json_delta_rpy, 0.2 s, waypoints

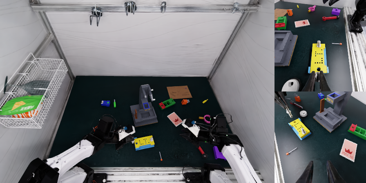R 200 -201 140, 41 68 -60, 87 -50 3, 25. L 185 76 106, 16 -84 -51, -98 -19 1, 11. Camera -121 56 877, 64 -1 -77, -1 -100 1

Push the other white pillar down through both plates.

{"right": {"position": {"x": -8.4, "y": -3.2, "z": -8.9}, "rotation": {"roll": -0.6, "pitch": 1.5, "yaw": 2.0}, "grip": 0.28}, "left": {"position": {"x": 1.4, "y": -0.3, "z": 2.0}, "rotation": {"roll": -0.1, "pitch": -0.2, "yaw": 0.5}, "grip": 0.00}}
